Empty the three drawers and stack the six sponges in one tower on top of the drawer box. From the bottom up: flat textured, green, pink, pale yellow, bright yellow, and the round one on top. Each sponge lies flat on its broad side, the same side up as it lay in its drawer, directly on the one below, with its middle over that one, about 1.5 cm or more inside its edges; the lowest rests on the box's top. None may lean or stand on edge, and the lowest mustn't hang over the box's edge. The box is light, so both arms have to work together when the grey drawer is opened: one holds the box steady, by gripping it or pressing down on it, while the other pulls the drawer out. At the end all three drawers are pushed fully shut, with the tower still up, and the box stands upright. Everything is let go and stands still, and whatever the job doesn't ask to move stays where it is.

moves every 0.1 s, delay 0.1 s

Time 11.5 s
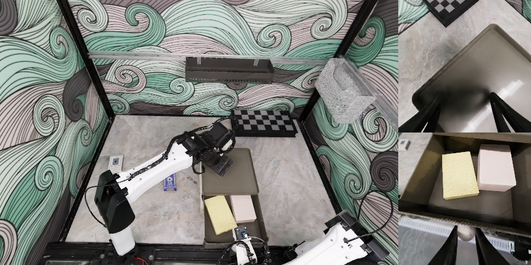C549 R531677288486576564598500522028 L521666360535586538575499433077

R502503492497500498500 L496509494496501504500
R502503492497500498500 L496509494497501504500
R502503493497500499500 L496509494497501504500
R502503495 L496509494496501504500
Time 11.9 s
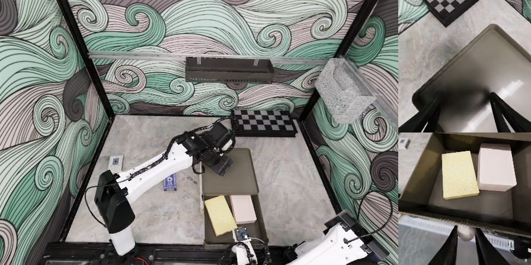C549 R531677287486577563598500522028 L521666360535586538575499433077

R501503496 L496509494496501504500
R501503497 L496509494496501504500
R501503497 L496509494496501504500
R501503497499500499522 L496509494496501504500
R501503497499500499522 L496509494496501504500
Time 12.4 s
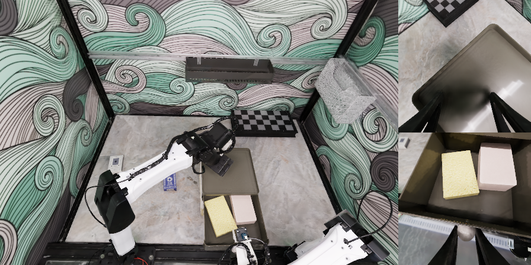C549 R531677286486578561598500522032 L521666360535586538575499434077

R502500500501499499514 L496509494496501504500
R503495506503499499500 L496509494496501504500
R503494508504499499500 L496509494496501504500
R503494508504499499500 L496509494496501504500
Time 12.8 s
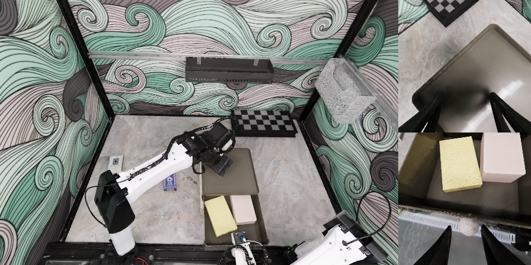C549 R531679284487580558598500521049 L521666360535586538575499434077

R504485502505498500500 L496509494496501504500
R504476495505497501500 L496509494496501504500
R500467493502492508500 L496509494496501504500
R497464496500488513500 L496509494496501504500
R500463505499484515500 L496509494496501504500
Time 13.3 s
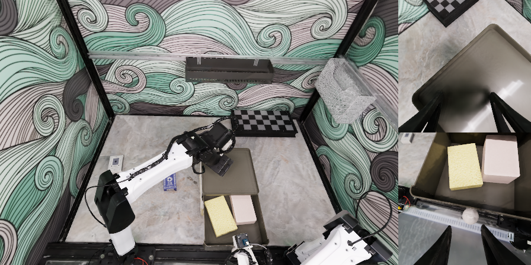C549 R530675281483580558597503525049 L521666360535586538575499434077

R499460508498481516500 L496509494496501504500
R501465514499479511500 L496509494496501504500
R504472518500477505500 L496509494496501504500
R508481526501482498500 L493501494496496503500
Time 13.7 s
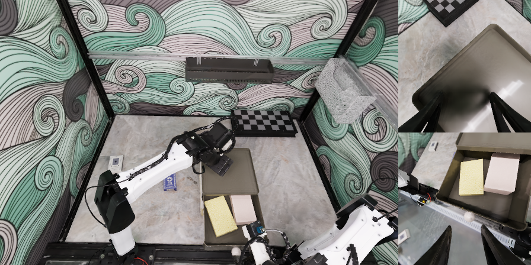C549 R532662284460578548589520542049 L521666360535586538575499434077

R512488532501486492500 L490493493496492503500
R512495529501489489500 L488488493496489502500
R514497526500491488500 L492479496499487499500
R517496526499492489500 L498471501503485495500
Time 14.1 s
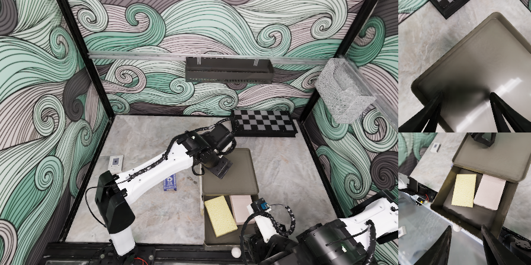C549 R537657294459579546586517548049 L518666357531589535577499436077

R520494529499494490500 L503462505507484491500
R513493518498493494500 L506463510509487490500
R515492515499493496512 L508462508511486488500
R518492516499494496512 L509462503512484486500
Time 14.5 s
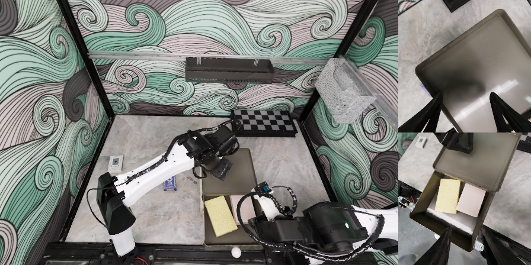C549 R545656306469583546588506548052 L517663352525590535584498446077

R523491522499497497506 L512459499513483484500
R527490523500497498511 L511460489514481482500
R528490520500495499511 L508462481515478481500
R522491515501493499506 L507466480514478482500
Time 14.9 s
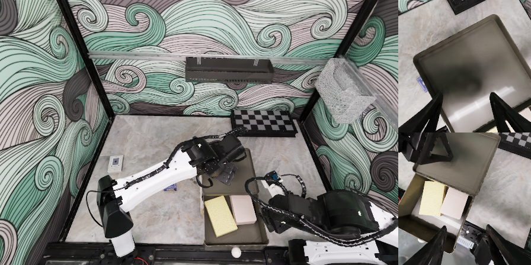C549 R556655314476585546590501544069 L519661346523588542590497456077

R518492513501494500508 L508468480514478481500
R514492512502495501508 L507472480513478482500
R513491515502497503500 L504475477512478482500
R515490516503500504507 L505474474512480482494
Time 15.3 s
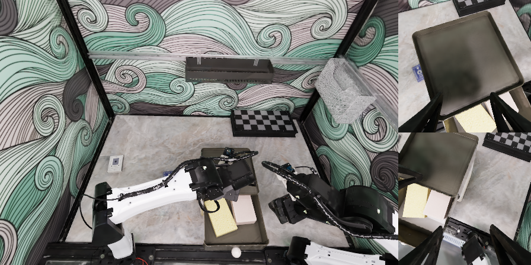C549 R566654319481586547591498541079 L522660334522584550594495467077

R515490517504503504507 L505475473511481482494
R514489518505504504500 L505475473511481483500
R504489515506501505500 L503477487509484485500
R496489511506497505500 L511482488508487487500
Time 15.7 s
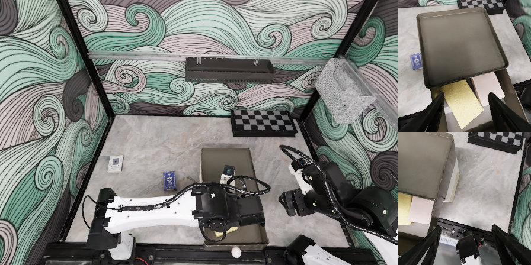C549 R577654323490587548596497527086 L524659318521578558597490477072

R488489508506493505500 L519485487507489489500
R488489508506494505500 L522486484507491489500
R489489508506496506500 L526491485506494491500
R489489508506497506500 L524493494506494493500
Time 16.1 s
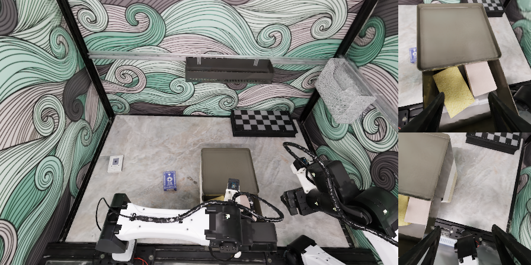C549 R577654323489587548596496529086 L528661310519576562598489483072

R491490508506498505500 L523491500505494493500
R494492506505499504500 L521492508505494494500
R497495504503499502500 L518492511505495494500
R499497502 L517491513505496494500
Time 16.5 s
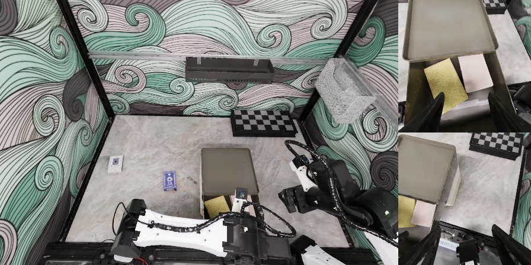C549 R575651325484584552595499531086 L532665307515576563599492486072

L516490512505497494500
L516488513505497493500
L516488514505497493500
L515488515505497493500
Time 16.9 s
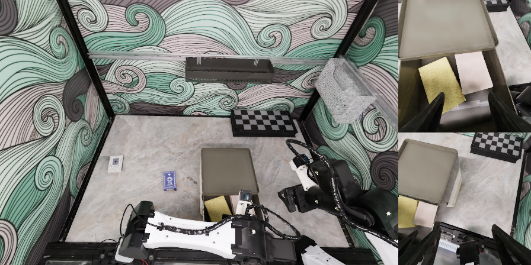C549 R575651326483583553595499532086 L535667307512576564599495487072

L515489515504497494500
L514487515504497493500
L513485514504497493500
L511484512504498492500
